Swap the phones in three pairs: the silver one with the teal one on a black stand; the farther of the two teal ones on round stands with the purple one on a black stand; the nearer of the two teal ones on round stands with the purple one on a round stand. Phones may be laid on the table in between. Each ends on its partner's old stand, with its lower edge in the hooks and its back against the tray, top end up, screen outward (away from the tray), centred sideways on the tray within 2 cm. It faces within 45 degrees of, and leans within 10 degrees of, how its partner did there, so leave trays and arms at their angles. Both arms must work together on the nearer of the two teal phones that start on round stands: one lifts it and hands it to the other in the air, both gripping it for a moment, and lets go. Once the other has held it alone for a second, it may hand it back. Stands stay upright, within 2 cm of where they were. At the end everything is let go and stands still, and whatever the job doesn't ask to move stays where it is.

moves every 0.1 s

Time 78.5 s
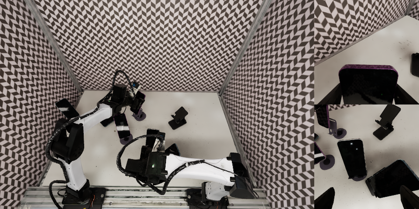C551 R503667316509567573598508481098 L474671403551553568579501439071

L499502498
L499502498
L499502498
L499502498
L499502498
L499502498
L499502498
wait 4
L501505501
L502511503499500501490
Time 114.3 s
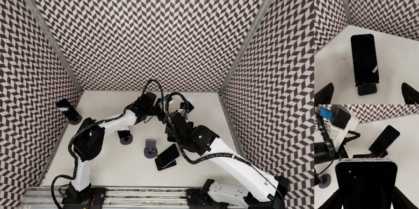C551 R528651341498567574599513491071 L523674380583545533538498408098

R528501509499483502490 L492498474
R521505511501482503490 L489491465500501501500
R514505513503482503490 L489482461
R509508514505483504490 L491476457503503498500
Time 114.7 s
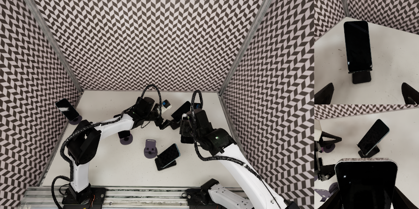C551 R542657343493572569599512498071 L519677372581549532538498408098

R506511516508484505490 L490478455503503498500
R506513516509486505490 L489484454
R503514517510488505490 L488487453501502500500
R500512518512490505490 L488487452501502501500
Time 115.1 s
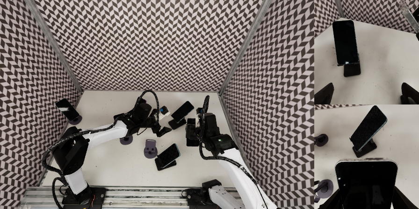C551 R549668344488574566599513503071 L516674360581549531536499407098

R498510518513492505490 L488488454
R496504517513494505490 L488490453500501501500
R495497518513495504490 L488495452499501502500
R494491517513496504490 L488499454498501503500
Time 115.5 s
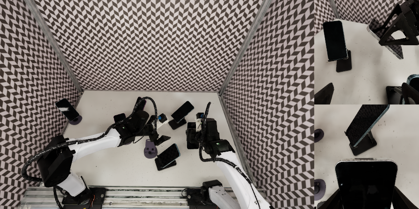C551 R551679345485573567599514507071 L513671345582549529533501406098

R494486516512496504490 L488502452498501503500
R494482514511497503490 L488505451497500503500
R493480513510497503490 L488507452497500504500
R493480512510497503490 L490507458497499503500
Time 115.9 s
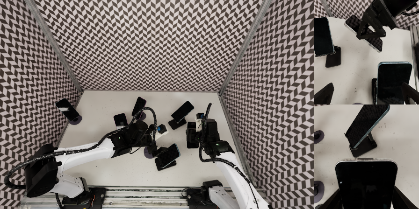C551 R551679346484571568599515508071 L512671331582551526530501405098

R493482511509497503490 L490507466498498503500
R493482510509498503490 L489508472498498503500
R494484509508498503490 L490507476498498503500
R496487507506499502490 L490505480498498502500
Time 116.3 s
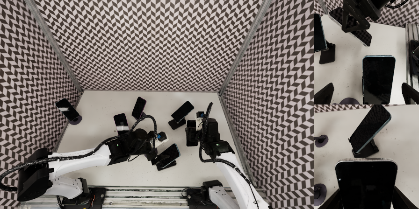C551 R550677348481567572598516510071 L511672323581552527531501405098

R498492504503499501490 L491505485498498502500
R498496502 L491505486498499502500
R499497501 L491506486
R500497501 L491506484
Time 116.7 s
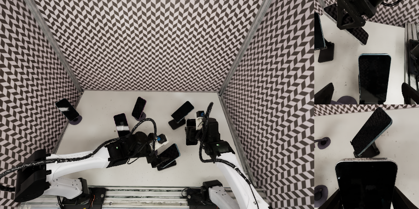C551 R550676349481566573598516511071 L511672321581552527531501405098

R501497501 L491506483
R500498501 L492505484
R500498501 L492504487
L492503490
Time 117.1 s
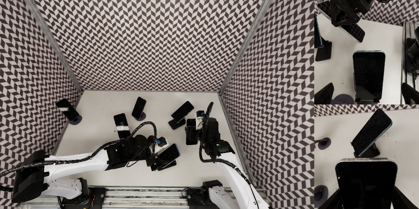C551 R550675349480565573598516512071 L511673318581553527531501405098

L492503493
L492503493
R500502499 L492504492
R500502499 L492504492
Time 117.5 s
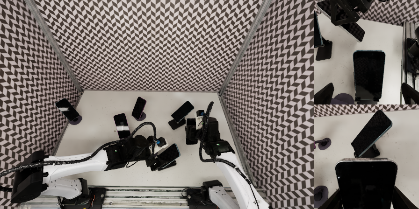C551 R550675349480565573598516512071 L510673318580553527532501405098

L494503493
L496502496
L498502498
L499502499
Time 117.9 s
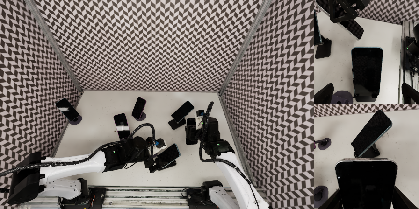C551 R550675349480565573598516512071 L509673316580553527532500405098

hold
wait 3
L506504503
L512508505
L522514508
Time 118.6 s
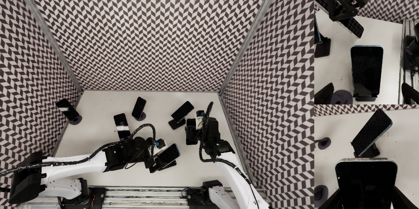C551 R550675349480565573598516512071 L509674316580554526532500405098

L528516510
L530509511
L526496510502500495500
L524491510503500494500
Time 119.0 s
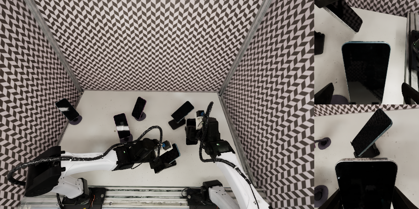C551 R550675349480565573598516512071 L514683318577558525531499405098

L523492510503500494500
L521496509502500495500
L519498508502500496500
L517496507502500496500
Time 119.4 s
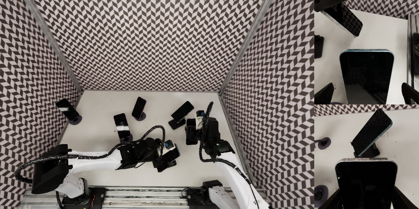C551 R550675349480565573598516512071 L518684319578557525531500405098

L518495507502500496500
L518495507502500496500
L517497507501500496500
L515496506501500496500
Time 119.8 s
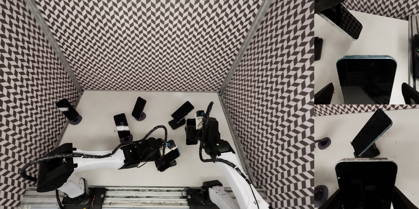C551 R550675349480565573598516512071 L520685320578557526531500405098

L513495506501500496500
L511493505501500496500
L511493505502500497500
L510493504501500497500
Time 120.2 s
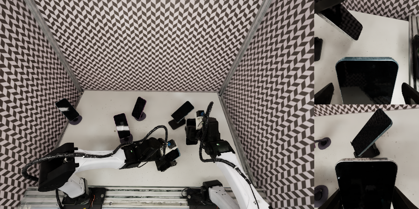C551 R550675349480565573598516512071 L521685320578557526531500405098

L510494504501500497500
L508495503
L504498502
L502499501
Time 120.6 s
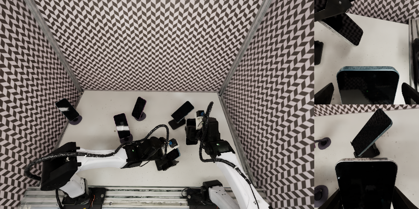C551 R550675349480565573598516512071 L523684321580555526531500405098

hold
hold
hold
hold
L500500500500500500463
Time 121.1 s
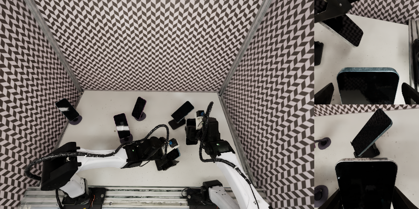C551 R550675349480565573598516512071 L523683321580554526531500405089

L500500500500500500463
L500500500500500500480
L500500500500500500490
L500500500500500500490
L500500500500500500490
L503487501501500498490
L506474502502500495490
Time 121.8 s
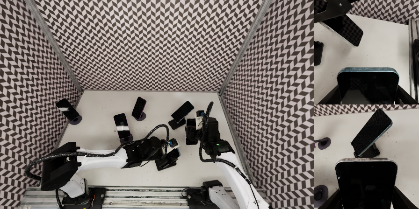C551 R550675349480565573598516512071 L524683321580554526532500405071

L503464501502500495490
L498457499502500496490
L491458499502498497490
L486458499502495497490
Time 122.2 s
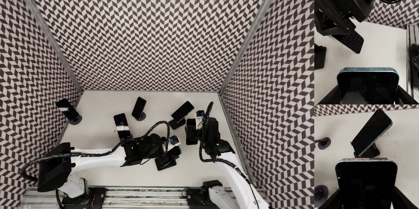C551 R550675349480565573598516512071 L524676322580553527532500405071

L482465503502488497490
L480473506501483497490
L479479511501478498490
L477483515501474498490
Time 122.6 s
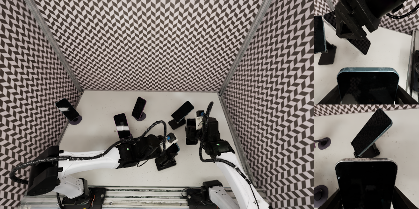C551 R550675349480565573598516512071 L520670322576552538545500411071

L475487518501471498490
L474488519501470498490
L473487520502469497490
L472485521502468497490
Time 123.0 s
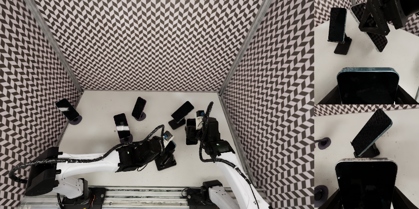C551 R550675349480565573598516512071 L514671326563553556566501425071

L472484522503468497490
L472485523503468497490
L470489524503468498490
L467496524502468500490
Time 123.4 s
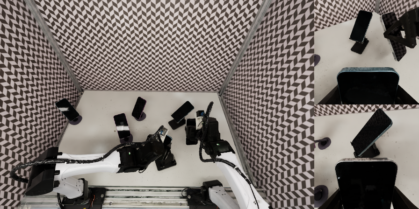C551 R550675349480565573598516512071 L509668331547551572584499446071

L465499524502469501490
L465498523502471501490
L468496519503476501490
L471496516503479502490
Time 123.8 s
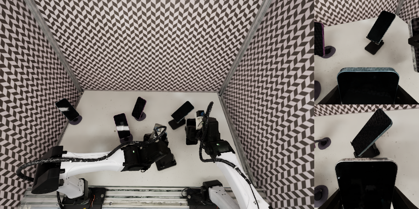C551 R550675349480565573598516512071 L503669335530551581594498466071

L472497515503481503490
L474498515502483503490
L475498513502485504490
L476498511503487504490
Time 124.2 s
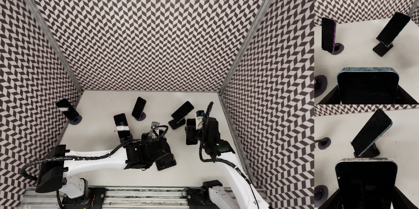C551 R550675349480565573598516512071 L500669337520552583597498477071

L478498510503488504490
L478498510503488504490
L479498510503489504490
L481496509503491504490
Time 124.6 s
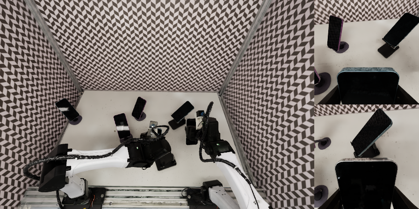C551 R550675349480565573598516512071 L497670339513552584599498485071

L483496507503493504490
L486495506503494504490
L487495505503495504490
L487494505503495504490
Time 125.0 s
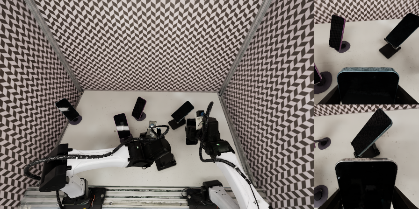C551 R550675349480565573598516512071 L496670339512552585599499487071

L487495505503495505490
L489495504503496504490
L492496503502497503490
L495498501
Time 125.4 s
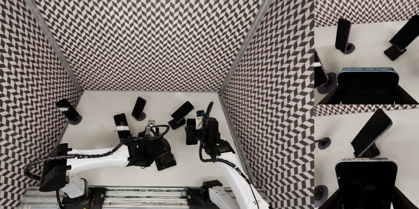C551 R550675349480565573598516512071 L494669341507550586600502491071

L498499500
hold
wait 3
L501508503
L501517507
